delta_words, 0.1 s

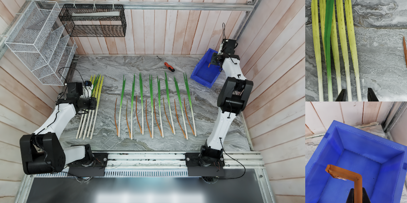R 412 753 719, 15 72 68, 97 0 -23, 4. L -340 805 439, 5 86 52, 100 0 -9, 28. Camera 895, 0 88 48, 100 -1 0

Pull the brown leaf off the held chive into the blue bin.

R left 15 down 5 near 24 tipnear 4 cw 1 tipleft 1 open 28 L right 69 down 5 near 10 tipnear 2 ccw 5 open 1
